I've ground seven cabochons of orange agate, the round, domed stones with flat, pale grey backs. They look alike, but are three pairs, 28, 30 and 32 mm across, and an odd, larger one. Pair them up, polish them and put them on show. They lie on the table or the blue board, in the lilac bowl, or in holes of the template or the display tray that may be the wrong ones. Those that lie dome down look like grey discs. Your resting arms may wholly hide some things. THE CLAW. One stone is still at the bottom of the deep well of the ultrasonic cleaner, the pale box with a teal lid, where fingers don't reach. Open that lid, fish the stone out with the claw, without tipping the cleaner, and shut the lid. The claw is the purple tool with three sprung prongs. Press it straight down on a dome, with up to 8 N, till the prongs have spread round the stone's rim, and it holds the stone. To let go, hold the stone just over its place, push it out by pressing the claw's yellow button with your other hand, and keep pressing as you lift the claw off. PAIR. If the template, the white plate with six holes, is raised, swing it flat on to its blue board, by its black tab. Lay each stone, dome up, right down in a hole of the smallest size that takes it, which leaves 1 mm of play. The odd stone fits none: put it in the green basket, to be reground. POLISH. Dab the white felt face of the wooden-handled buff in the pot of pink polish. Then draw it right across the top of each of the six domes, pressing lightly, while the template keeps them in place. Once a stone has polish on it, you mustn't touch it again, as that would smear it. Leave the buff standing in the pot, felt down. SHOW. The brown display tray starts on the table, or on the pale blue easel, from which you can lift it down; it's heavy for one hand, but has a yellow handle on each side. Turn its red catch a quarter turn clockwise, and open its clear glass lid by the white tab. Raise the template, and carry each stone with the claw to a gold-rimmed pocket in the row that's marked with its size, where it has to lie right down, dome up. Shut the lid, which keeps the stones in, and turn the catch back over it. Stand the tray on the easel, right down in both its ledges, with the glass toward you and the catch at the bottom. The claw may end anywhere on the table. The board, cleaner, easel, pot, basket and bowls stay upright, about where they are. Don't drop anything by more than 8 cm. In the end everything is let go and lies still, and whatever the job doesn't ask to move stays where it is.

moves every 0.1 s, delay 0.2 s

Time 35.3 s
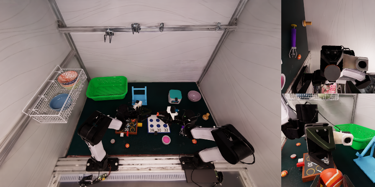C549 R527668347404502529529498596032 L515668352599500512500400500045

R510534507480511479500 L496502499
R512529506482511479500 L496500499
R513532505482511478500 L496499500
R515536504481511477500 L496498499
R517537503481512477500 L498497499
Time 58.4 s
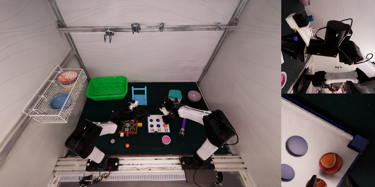C549 R548707357488597520587500549042 L509665349598504522505400495045

R499486502 L474520499506480514500
R499495501 L468520496507479517500
R497494504 L465519495507478519500
R496493507503500502500 L462524495505478521500
R495493508504500502500 L459530494503478523500
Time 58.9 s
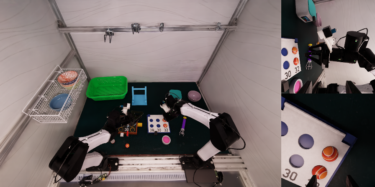C549 R548699357488597521587500549042 L499668347588512546520403487045

R495493508504500502500 L456536494500479525500
R495494508503500502500 L454538493498480526500
R497495507503500502500 L465533495496486521500
R498497505 L464535493494487521500
R499499502 L460535492494487522500
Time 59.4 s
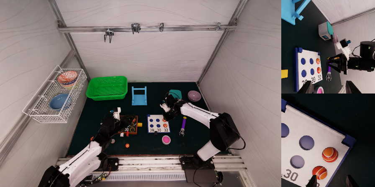C549 R547698358487596523587500549042 L483671344567525569546412487045

L466532492494489519500
L463529490494489520500
L460531489493489522500
L464529490492490520500
L462527489492491521500
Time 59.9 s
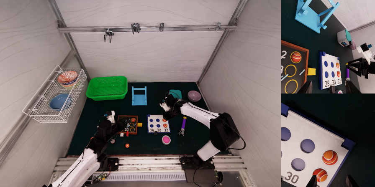C549 R547697359486596524587500549042 L472677342552538577562421497045

L460526488491492522500
L464519489493493519500
L463515488493494519500
L462513487492495520500
L466511488493496518500
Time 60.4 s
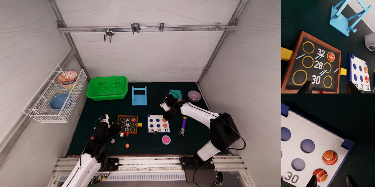C549 R547697359486596524587500549042 L457687339530555578578439513045

L466511487491497519500
L464513485490498520500
L468509488491498517500
L467512487488499518500
L466513486486501518500
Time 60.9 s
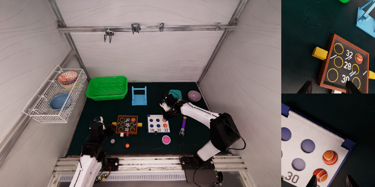C549 R547697359486596524587501549042 L441692335509567574587459527045

L473509489488501515500
L475508489488503514500
L476507490488504514500
L471507489486502514500
L471507490486503514500
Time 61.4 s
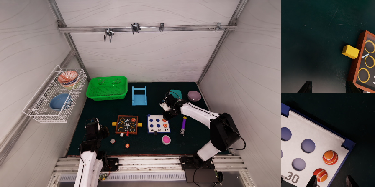C549 R547697359486596524587501549042 L431697332495577564591477534045

L471506490486504513500
L469506490487503513500
L470505492490504511500
L473503494494504508500
L477500498497504507500
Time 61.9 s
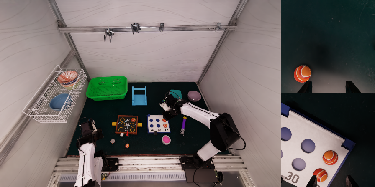C549 R547697359486596524587501549042 L419702327483586548592497538045

L484498501499505505500
L490499503500506503500
L493501502500505502500
L494502502501504501500
L496503502501504501500
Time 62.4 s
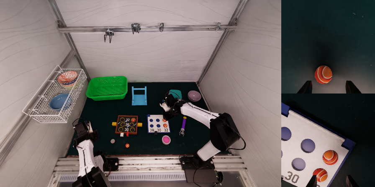C549 R547697359486596524587501549042 L411705325477588542592505538045

L497504501501503500500
L499507499500503499500
L500509498
L502508499
L504506500500503499500
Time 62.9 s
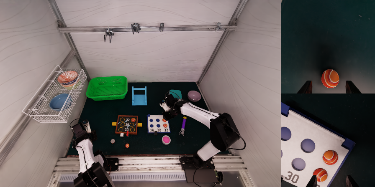C549 R547697359486596524587501549042 L407706324476587543593507537045

L504503501
L504503500
L505503500
L505503500
L504503500
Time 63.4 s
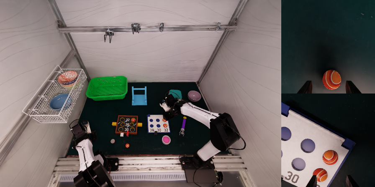C549 R547697359486596524587501549042 L407706325476587543593508536045

L503502500
L502501500
hold
hold
hold
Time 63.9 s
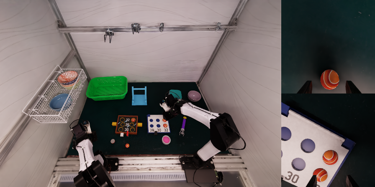C549 R547697359486596524587501549042 L408707325478587544594507535045

hold
L500507498495500495500
L500513497491500492500
L500514497490499491500
L496507502495499495500
L493500505
L492499507501499501500
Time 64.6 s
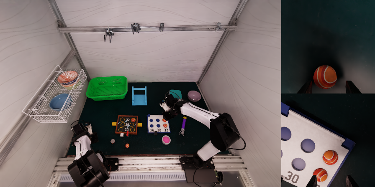C549 R547697359486596524587501549042 L410714322488594533594501534045

L492501506
L494501505
L494501504
L495503503
L497503501
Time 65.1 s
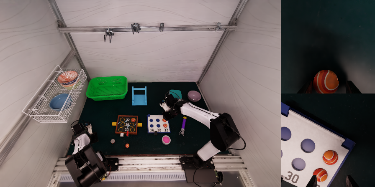C549 R547697359486596524587501549042 L409716323488594532594500534045

L498503500
L498500500
L498500499
L499500499
L499500499
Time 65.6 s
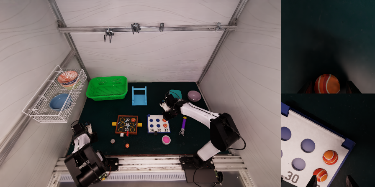C549 R547697359486596524587501549042 L409716324488594533594501534045

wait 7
L499500499499499499495
L499500499499500499495
L499500500499500500492
L500500500499500500492
L500500500500500500492
L501500500500500500492
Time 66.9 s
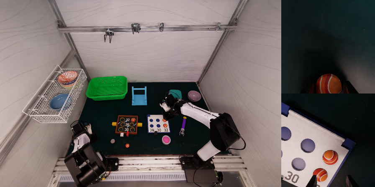C549 R547697359486596524587501549042 L408716323487594533594501535037

L501500500500500500492
L501500500500500500495
L501500500500501500495
L500488500500500500506
L501476500
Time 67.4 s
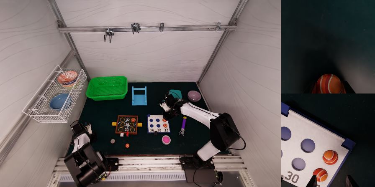C549 R547697359486596524587501549042 L408716323487594532594501535033

L513461507501502500500
L525450514504503501500
L541450518504503500500
L547454516503501498500
L546458519502498498500
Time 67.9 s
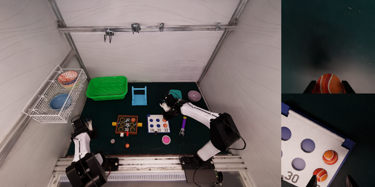C549 R547697359486596524587501549042 L413704328487592537596502529033

L541459523503496499500
L535459533505495500500
L530460541507495500500
L521468544507495501500
L515474543507496501500
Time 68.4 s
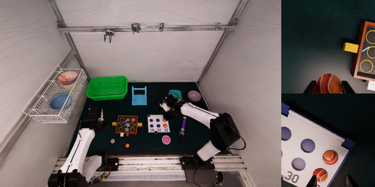C549 R547697359486596524587501549042 L434687339493590543598500517033

L511475543509497501500
L507479534509498501500
L508480538510500501500
L508481541509501501500
L509479550510502501500
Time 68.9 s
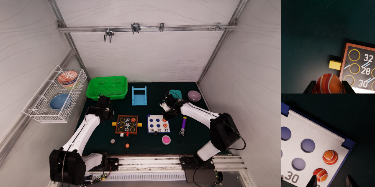C549 R547697359486596524587501549042 L440680353492589545598500518033

L507480542510501501500
L506481542510502501500
L506482545510503501500
L506482553510504502500
L505484543509503501500
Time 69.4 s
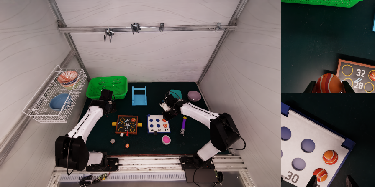C549 R547697359486596524587501549042 L443677367492587549599500516033

L503485543508503501500
L502485545508503501500
L501485553508503501500
L500488542507502501500
L497490541506502500500
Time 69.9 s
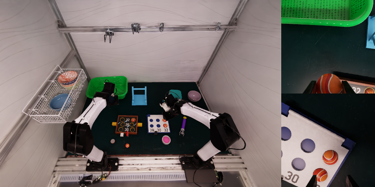C549 R547697359486596524587501549042 L445675381492585552599501513033

L495491543506502500500
L493492551506501500500
L495495540505501500500
L493498539504502500500
L489499540504502499500
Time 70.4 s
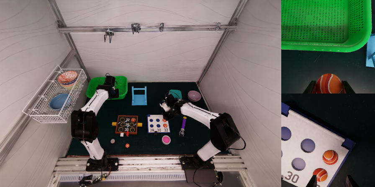C549 R547697359486596524587501549042 L443675399492584554599501513033

L485501547505502500500
L488503535503501500500
L487506532503502500500
L484507534504502500500
L478510539504502500500
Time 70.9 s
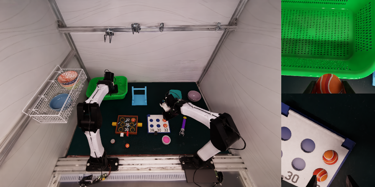C549 R547697359486596524587501549042 L439678410491583555599501514033

L481508532504502500500
L480511529504502500500
L479511529505503500500
L475513535506503500500
L478510529505502500500
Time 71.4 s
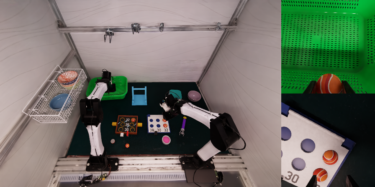C549 R547697359486596524587501549042 L431685420492584554599501514033

L479513528505502500500
L481514530505503500500
L480516534506503500500
L483524535505502500500
L488527532505502500500
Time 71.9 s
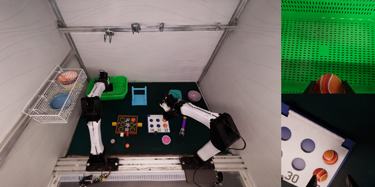C549 R547697359486596524587501549042 L422694429492584554599501514033

L495521529505503500500
L498516527505503500500
L497510526506502500500
L497508524506502500500
L498507518505502500500
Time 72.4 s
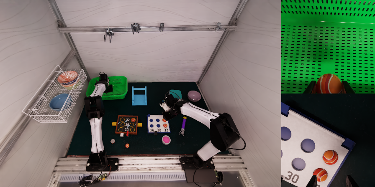C549 R547697359486596524587501549042 L420705437492584554599501513033

L498507516504502500500
L497505516504502500500
L497504516505501500500
L497505513504501500500
L498506510503501500500
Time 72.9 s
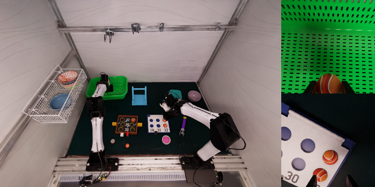C549 R547697359486596524587501549042 L419708441492583555599501513033

L498505512503501500500
L497505513503501500500
L498503511503501500500
L498502507
L498502504
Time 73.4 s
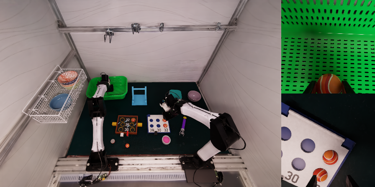C549 R547697359486596524587501549042 L419711444492582556599501513033

L498501505
L498501505
L498501505
L498501504
L498500504
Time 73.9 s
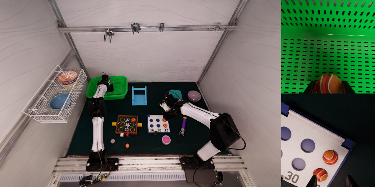C549 R547697359486596524587501549042 L419711444492582556599501513033

L498498503
L499497504
L500497503
L500498502
hold
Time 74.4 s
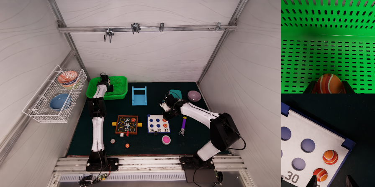C549 R547697359486596524587501549042 L418712444493582557599500512033

hold
hold
hold
L500500499500500500517
L501500499500500500517
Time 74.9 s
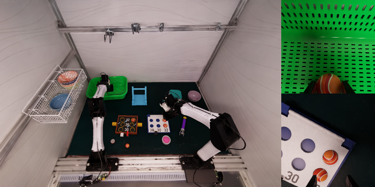C549 R547697359486596524587501549042 L418711445493581558599500512033

L501490492500500500511
L502481484
L503467476
L503443478503500500500
L502440484505500501500
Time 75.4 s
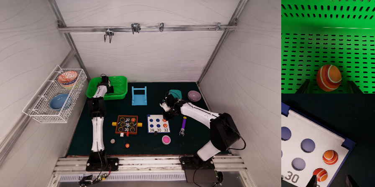C549 R547697359486596524587501549042 L419715441493584554599500512049

L503441483505500501500
L504451477
L504463475
L506464470497502500500
L509463464495504500500
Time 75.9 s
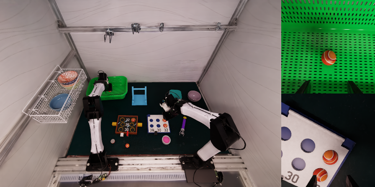C549 R547697359486596524587501549042 L420698435493581558599500512049

L512463458493505500500
L510469464494504500500
L511474461494505500500
L513481455493505500500
L515484447491506500500
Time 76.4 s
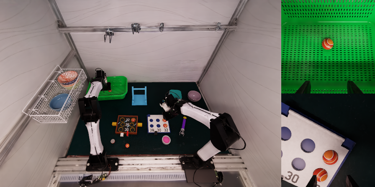C549 R547697359486596524587501549042 L421686425494583555600501509049

L513482458494505501500
L512482459496504501500
L513486456495504501500
L515490448493505500500
L514489459495505500500
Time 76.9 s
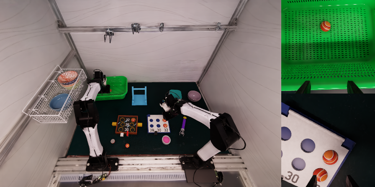C549 R547697359486596524587501549042 L424682409496587549600502504049

L514490458496505500500
L515494455495505500500
L517497448494505500500
L514494459496504500500
L513495458496504500500
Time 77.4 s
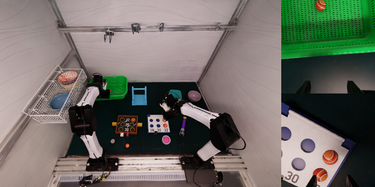C549 R547697359486596524587501549042 L427681396498590544600503500049

L513498455495504500500
L515501447493505500500
L514499457495505500500
L513500457495504500500
L513503454494504500500
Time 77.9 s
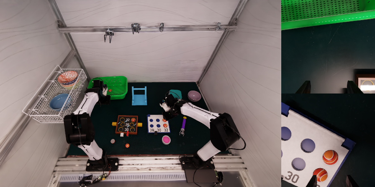C549 R547697359486596524587501549042 L431680380499592540600503496049

L514506446493505500500
L512503455494504500500
L512504455494504500496
L512507454494504500496
L513511446492505500500
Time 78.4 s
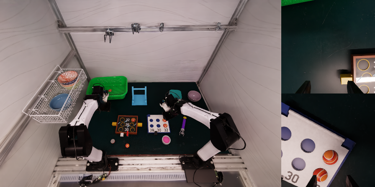C549 R547697359486596524587501549042 L434681367500593537600503492048

L510508455493504500500
L510509456493504501500
L511513453492504501500
L512517445491505501500
L508512454492503501500
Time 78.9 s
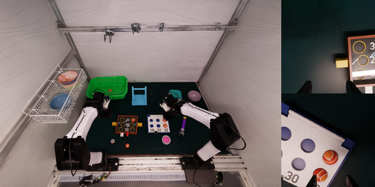C549 R547697359486596524587501549042 L437684354502594533599502487046

L506514456492502501500
L507519455492503501500
L508524449491503501500
L507526449491503501500
L506526454491502502500
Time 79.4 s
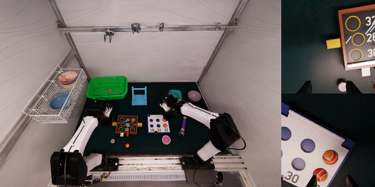C549 R547697359486596524587501549042 L441689340504596528598502481046

L504524461491501502500
L503523466492501502500
L501521471493500502500
L501520474494500502500
L500515479495499502500
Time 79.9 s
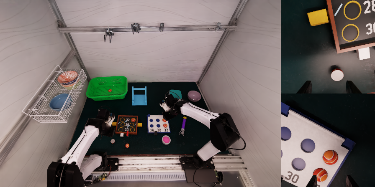C549 R547697359486596524587501549042 L444698326505598520597500475046

L500513484497498501500
L500512487498498501500
L501512487498498502500
L501512488497499502500
L500510489498498502500
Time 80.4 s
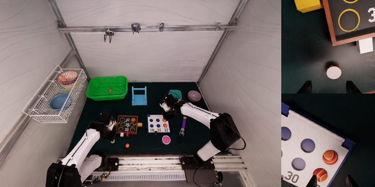C549 R547697359486596524587501549042 L446703322505598517597499474046

L499510490498498502500
L500511489498498502500
L499509490498498502500
L497507491498497502500
L496504492498497502500
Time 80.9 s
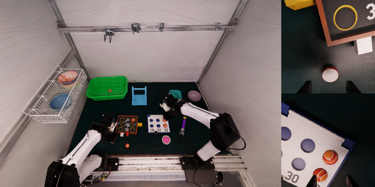C549 R547697359486596524587501549042 L447705321506598517596499473046

L496504491497498502500
L496504490497498502500
L496504490497498502500
L496504490497498502500
L497503492498499502500
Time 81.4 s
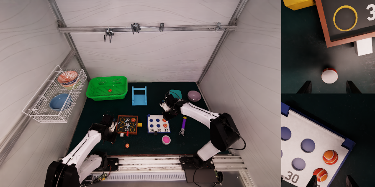C549 R547697359486596524587501549042 L447706321505598518597499475046

L498502495
L499501496
hold
hold
hold
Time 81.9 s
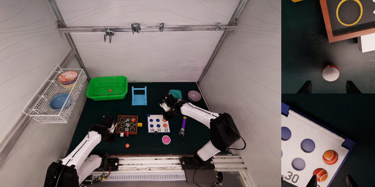C549 R547697359486596524587501549042 L447706320504599517597501476046

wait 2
L501507499493500501500
L502512498488500503500
L502513498486500503500
L503509503492500502500
L503503509499500500500
L504502512
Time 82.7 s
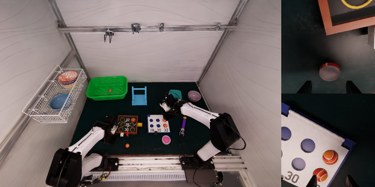C549 R547697359486596524587501549042 L446711316500600501597501475046

L503504510
L503504509501500499500
L502505507
L502507505
L502505504
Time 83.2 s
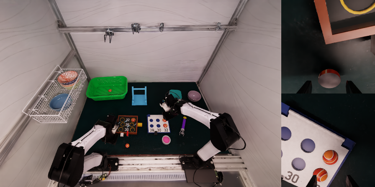C549 R547697359486596524587501549042 L447713317499600500597501475046

L501504503
L501502503
L501502502
L501502501
L501502501
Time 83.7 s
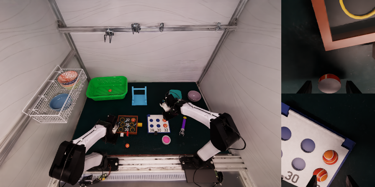C549 R547697359486596524587501549042 L447714318500600501597501475046

hold
hold
hold
hold
hold
